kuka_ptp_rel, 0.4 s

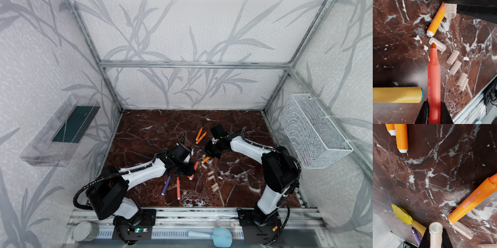R joints 30 103 68 -33 -21 59, 320 -58 65, 12 48 -87, -41 -77 -48, 14. L joints -45 85 47 -21 18 -37, 206 20 77, 12 -57 -82, -26 -81 52, 14. Camera -112 59 884, 63 0 -78, 0 -100 1

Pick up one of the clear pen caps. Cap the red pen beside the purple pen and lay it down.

R: PTP_REL {A1 0.12, A2 -0.29, A3 -0.45, A4 0.63, A5 0.31, A6 0.24}
R: GRIP(0.0)
L: PTP_REL {A1 -0.15, A2 0.11, A3 -0.05, A4 0.22, A5 -0.38, A6 -0.16}
L: GRIP(0.0)
